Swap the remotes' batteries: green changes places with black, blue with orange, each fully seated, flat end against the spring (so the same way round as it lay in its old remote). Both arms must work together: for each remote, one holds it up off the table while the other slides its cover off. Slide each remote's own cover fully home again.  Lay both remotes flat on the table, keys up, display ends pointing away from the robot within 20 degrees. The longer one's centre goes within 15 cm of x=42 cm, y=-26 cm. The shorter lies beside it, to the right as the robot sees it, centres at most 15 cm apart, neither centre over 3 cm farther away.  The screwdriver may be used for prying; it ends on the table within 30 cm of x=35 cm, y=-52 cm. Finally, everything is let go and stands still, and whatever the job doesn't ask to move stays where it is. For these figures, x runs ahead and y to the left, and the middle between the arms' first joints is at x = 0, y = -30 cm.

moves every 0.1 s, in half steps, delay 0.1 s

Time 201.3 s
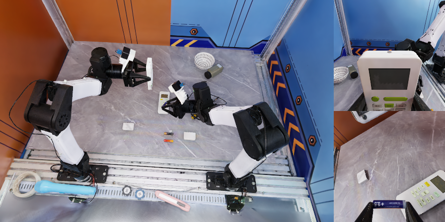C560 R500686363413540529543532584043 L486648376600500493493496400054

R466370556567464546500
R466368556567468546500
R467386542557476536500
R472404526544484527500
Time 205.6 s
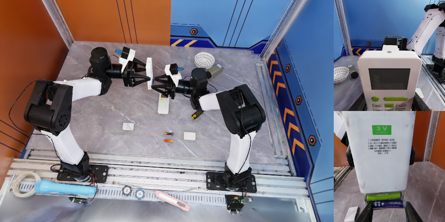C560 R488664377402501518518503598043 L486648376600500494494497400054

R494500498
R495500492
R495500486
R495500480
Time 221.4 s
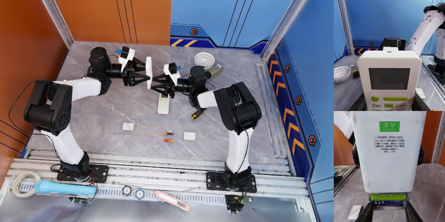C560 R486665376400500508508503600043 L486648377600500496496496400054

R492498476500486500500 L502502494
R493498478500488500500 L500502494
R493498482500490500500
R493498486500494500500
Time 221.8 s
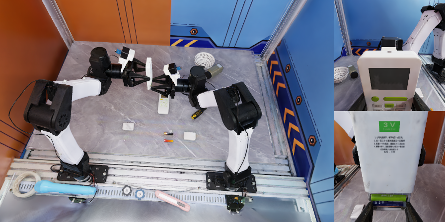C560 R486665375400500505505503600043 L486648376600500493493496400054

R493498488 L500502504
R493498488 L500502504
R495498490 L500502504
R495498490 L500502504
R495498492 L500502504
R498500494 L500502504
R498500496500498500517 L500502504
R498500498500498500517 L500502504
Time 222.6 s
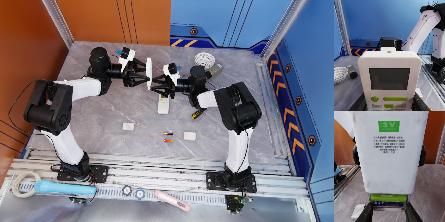C560 R486665375400500504504503600046 L486648376600500493493496400054

R498500500500500500510
R498500506
R500500506
R500500506
R498500506
R498500506
R500500506
R500500506
R500500506
R500500506
R511498507500506500500
R519498509500508500500
R521498511500508500500
R525498510500510500500
R531498512500510500500
R537498514500512500500
R539496513500512500500
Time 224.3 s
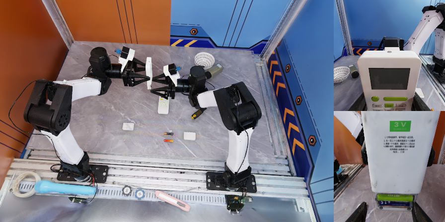C560 R486665374400500502502503600059 L486648376600500494494496400054

R537496516500514500500
R535496516500514500500
R533494518500514502500 L496502502
R533494518500514502500 L496502502
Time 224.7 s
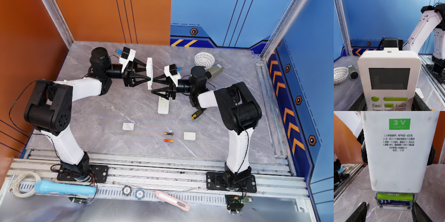C560 R487665373400500501501503600059 L486648376600500493493497400054

R529494518500514502495 L496502502
R527494518500514500495 L496502502
R521494517500514500494 L496502504
R515494515500512500494 L496502504
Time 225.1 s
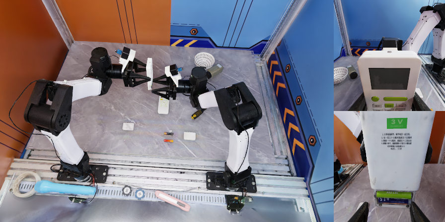C560 R487665373400500502502504600053 L486648376600500493493497400054

R515492515500512500494 L498500504
R517492515500512500494 L498500502
R519492515500510500494
R519492513500510500494
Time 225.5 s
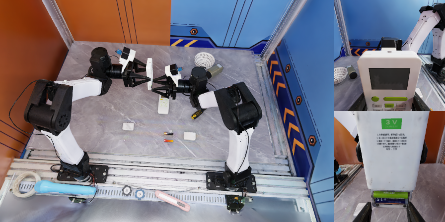C560 R487665374400500504504504600044 L486648375600500492492497400054

R519492511502508500494
R519492511502508500494
R515494507500506500494
R513500509500506500494
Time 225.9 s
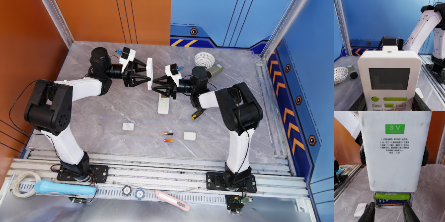C560 R488664374400500504504503600035 L486648376600500493493497400054

R509506511498506500494
R505506508498504500494
R500504506500504500494
R500504506500504500495
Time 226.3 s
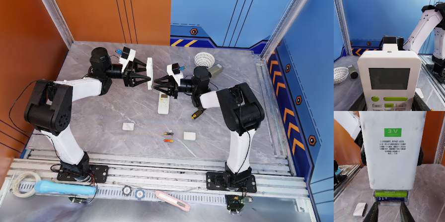C560 R489664374400500506506503600027 L486648376600500493493497400054

R500504504
hold
hold
hold
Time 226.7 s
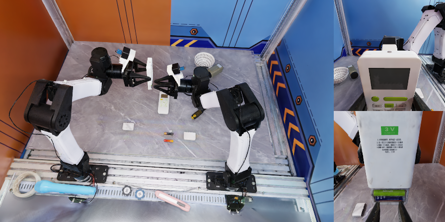C560 R489664375400500507507504600024 L486648376600500493493497400054

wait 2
R496500500
R492500501
R488500501500502500500
R486500503
R482500499
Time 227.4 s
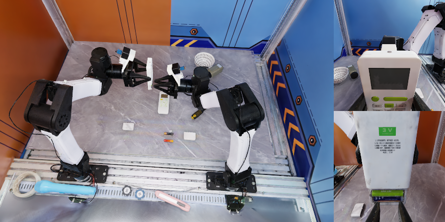C560 R489664376400500509509503600024 L486648376600500493493497400054

R478500494
R480500493
R481500493
R481500493
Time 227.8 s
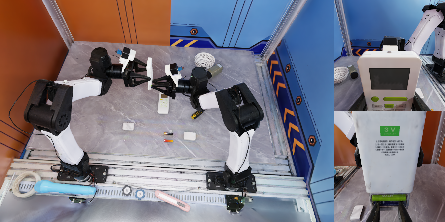C560 R487664375400500509509503600024 L486648376600500493493497400054

R477500490
R475500488
R477500488
R481502487
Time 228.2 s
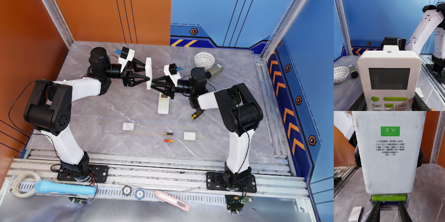C560 R486664375401500511511503599024 L485648376600500493493497400054

R483500487 L504500500
R483500487 L504500500
R483500487 L504500500
R483502487 L504500500
R483500487 L504500500
R485500487 L504500500
R485500487 L504500500
R485500487 L504500500
R500500496 L504500500
R516500505 L504500500
R530500502500492500500 L504500500
R542502501500490500500 L504500500
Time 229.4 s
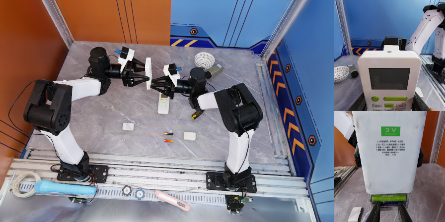C560 R486664375401500511511503599024 L485648376600500493493496400054

R557516490489500491500
R571532477481512483500 L498500504
R557526476483512485500 L496500504
R555522476483518483504 L496500502
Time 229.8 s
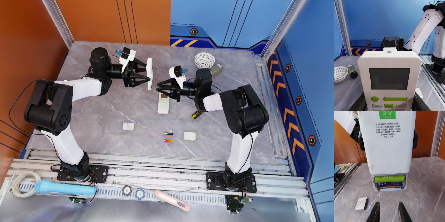C560 R494668372401505511512509599024 L486648376600500493493496400054

R559532480479524479500 L496500502
R566544473468530474507
R566542473466532470505
R560542474464532470509
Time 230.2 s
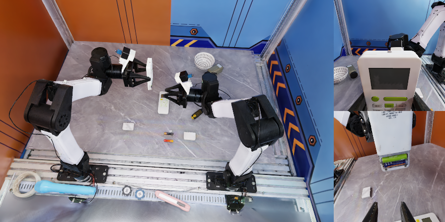C560 R501671367404516521524516596031 L486648376600500493493496400054

R558548472462532469506
R558554470458534469511
R560554468458534467508
R560554466458534467511
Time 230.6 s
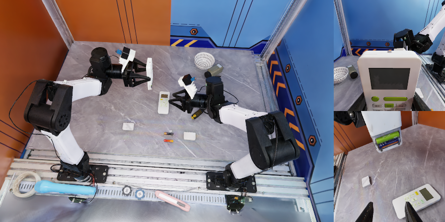C560 R509675362413536533544526586046 L486648376600500493493497400054

R558552464458534467507
R555554460458534469507
R551554458456534469500
R545552457454534469506
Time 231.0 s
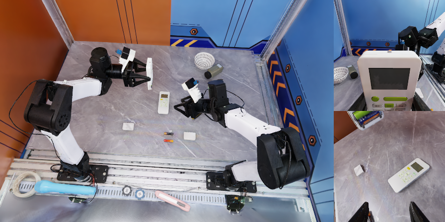C560 R516679358424552539559530575055 L486648376600500493493497400054

R543548457454536469500
R541542461456536471505
R538530467462538473500
R534520474464538472500
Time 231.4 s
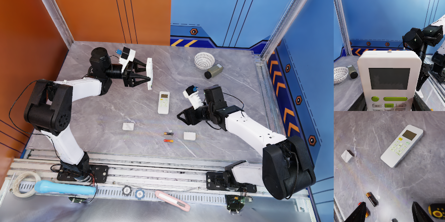C560 R521687350440572536574533558062 L486648376600500493493497400054

R530516476466538472500
R529514478466538472506
R528518476464540472506
R526524474462540471505
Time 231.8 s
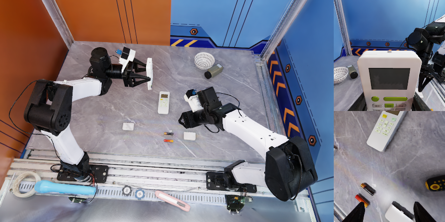C560 R524690345457585531586529541066 L486648376600500493493497400054

R526526472462540471500
R524526470462540471500
R524524470464542470500
R521514479472532478500
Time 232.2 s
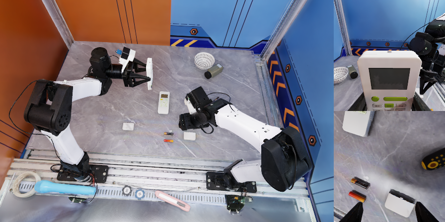C560 R526695340476595520596519521070 L486648376600500493493497400054

R521512481475530480500
R519510481477528480500
R515512481477526480500
R513508485481522485500
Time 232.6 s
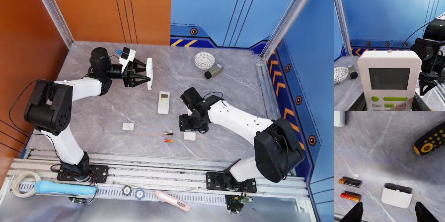C560 R527697338486598513599512510070 L486648376600500493493497400054

R513506485483520487500
R513506485483520487500
R511508483481520485500
R513510481479522483500
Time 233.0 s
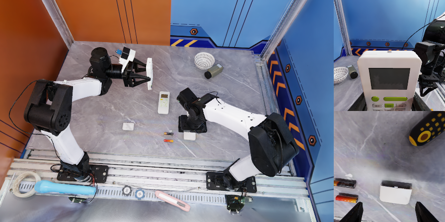C560 R527699336493599508600507502070 L486648376600500493493497400054

R513506485481518485500
R511500489487514489500
R512498493491510493500
R510496493492508495500
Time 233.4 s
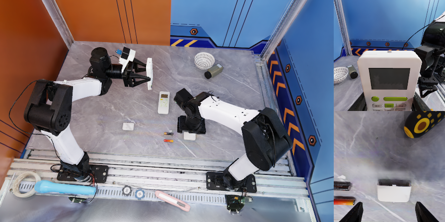C560 R528700334498600502600502496070 L486648376600500493493497400054

R510496495494506494500
R508496495494504496500
R508498495494504496500
R508500495496504496500
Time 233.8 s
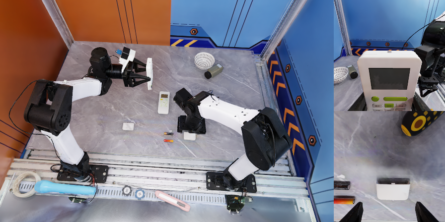C560 R528699334499600501600501494070 L486648376600500493493497400054

R504502498
hold
hold
hold
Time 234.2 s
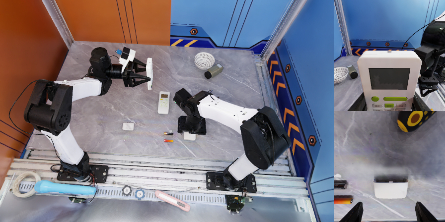C560 R529700333501600499600499493070 L486648376600500493493497400054

hold
R502514502
R502524500
R502528500
R504534496
R506534496
R506534496
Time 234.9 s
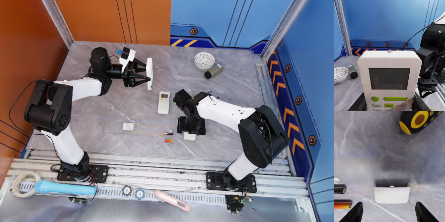C560 R528702334500600499600500493070 L486648376600500493493497400054

R504526496
R504526496
R504526498
R506530496
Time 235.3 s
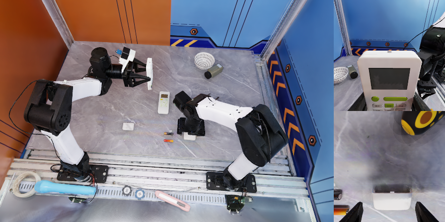C560 R528705334500600500600500493070 L486648376600500493493497400054

R506526494
R506520494
R506514496
R506514494
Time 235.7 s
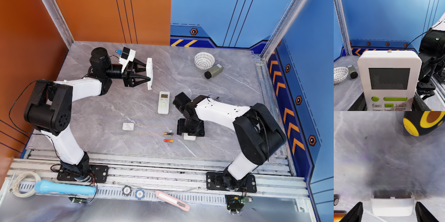C560 R528707334500600500600500493070 L486648376600500493493497400054

R507514491
R506510494
R504506498
hold
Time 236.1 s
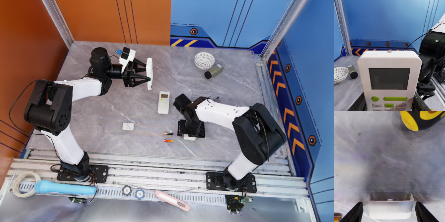C560 R529708333500600499600500493070 L486648376600500493493497400054

hold
hold
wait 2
R500500498498500500492
R500500498498500500492
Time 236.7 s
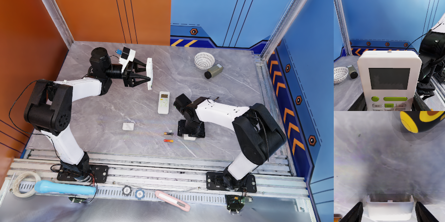C560 R529708333500600500600500493068 L486648376600500493493497400054

R500500498498500500484
R500498500500500500484
R500498498500500502484
R500498498500500502484
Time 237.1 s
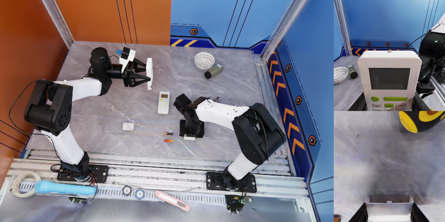C560 R529709333500600499600500493054 L486648376600500493493497400054

R500498498500500500492
R500498498500500500492
R500498500500500500492
hold
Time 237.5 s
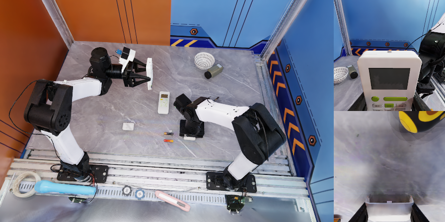C560 R529709333500600499600500493053 L486648376600500493493497400054

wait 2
R496468506507494508490
R495438512513488513490
R492432523521480521490
R488440531528472526490
R484460535530468528490
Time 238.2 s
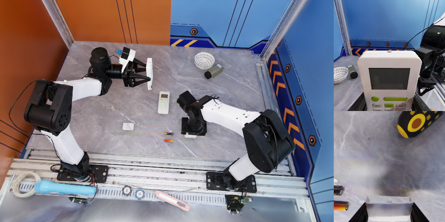C560 R529702335494600506600506497053 L486648376600500493493497400054

R482474533532466528490
R476478538534464530490
R471472544538462533490
R467468550542462535490
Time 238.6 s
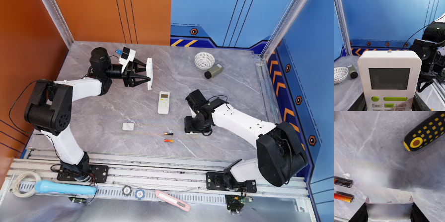C560 R530699338480597517598518513053 L486648376600500493493497400054

R463466553544460535490
R459462553545460537490
R458458555545460537490
R454452555547460537490
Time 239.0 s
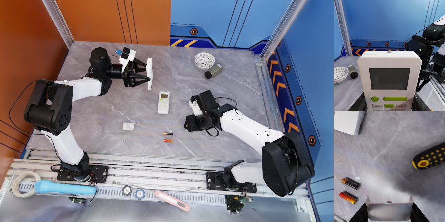C560 R529697343464589527591528530053 L486648376600500493493497400054

R452448555549458539490
R448444554551458539490
R448440554551458539490
R444436554551458539490
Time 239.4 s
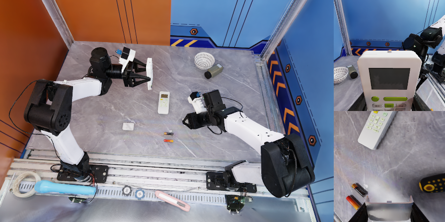C560 R526695347449580533583534545053 L486648376600500493493497400054

R442436554551458539490
R439438552551458539490
R437436550551458539490
R437430550551458539490
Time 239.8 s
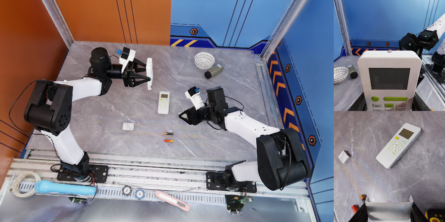C560 R521690354433565536569537563053 L486648376600500493493497400054

R437426550553460541490
R437420550555460540490
R438412554557460540490
R438406554559460540490
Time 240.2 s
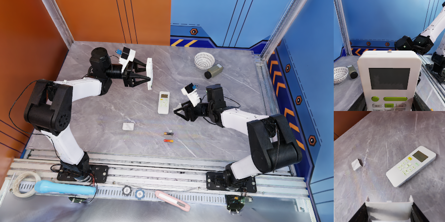C560 R514688359419549532553537577053 L486648376600500493493497400054

R438400556559460542490
R439400552559458540490
R441400548555458540490
R443402544553456539490
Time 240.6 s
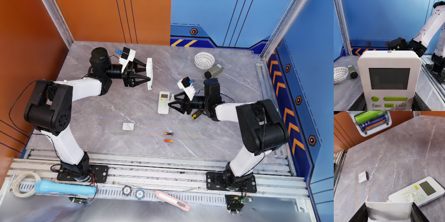C560 R506682367408530526534529589053 L486648376600500493493497400054

R444406538549454537490
R444412532546452535490
R446416526542450533490
R453430511536460526490
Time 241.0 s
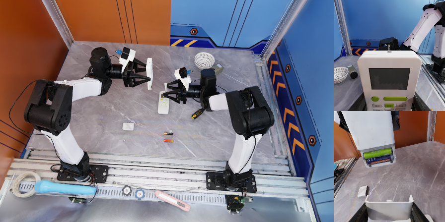C560 R499673376401511512514518597053 L486648376600500493493497400054

R460446497527468518490
R467456488521478513490
R471466492519484511490
R474474498517488509490
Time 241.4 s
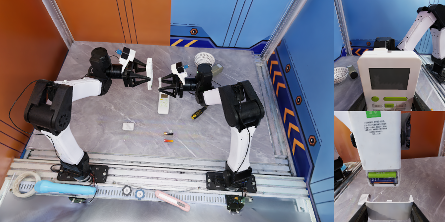C560 R494668377400502499499509600053 L486648376600500493493497400054

R474478500515488507490
R476478502515490507490
R482480501512492505490
R486484499510494505490
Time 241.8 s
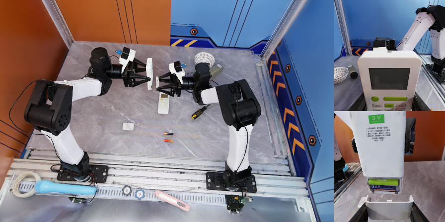C560 R491667377400501496496507600053 L486648376600500493493497400054

R488484499510496505490
R490486501510496505490
R490486499510496503490
R490488499510496503490
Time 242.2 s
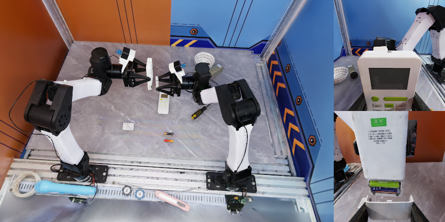C560 R491666377400500495495507600053 L486648376600500493493497400054

R490488499508496503490
R494492500506498502490
hold
hold
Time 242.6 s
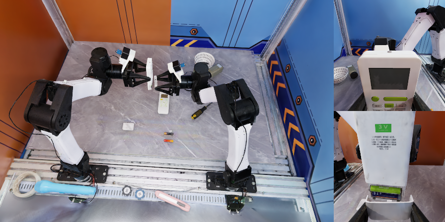C560 R490665377400499494494503600053 L486648376600500493493497400054

hold
R494500500
R490500501
R484500499
R482502499
R488504503
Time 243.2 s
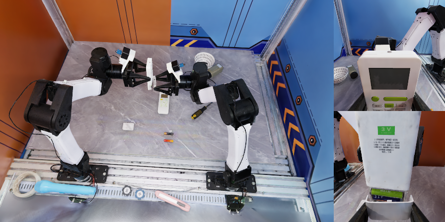C560 R488664376400499492492502600053 L486648376600500493493497400054

R494506506
R498506502
R498506496
R497506488
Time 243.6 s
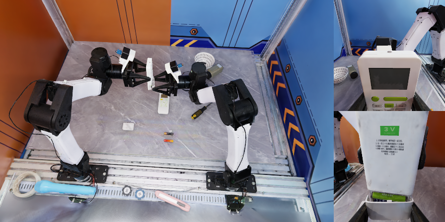C560 R487664375400499492492502600053 L486648376600500493493497400054

R499506482
R501504484
R501498486
R499490488502506502490
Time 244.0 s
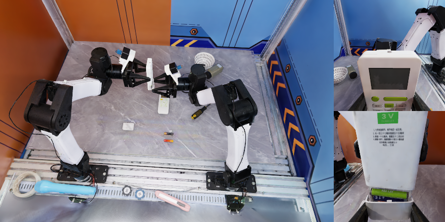C560 R487666375400499493493504600053 L486648375600500492492496400054

R499490488502510502490
R497488488502516502490
R497484490504518502490
R497478492506518502490
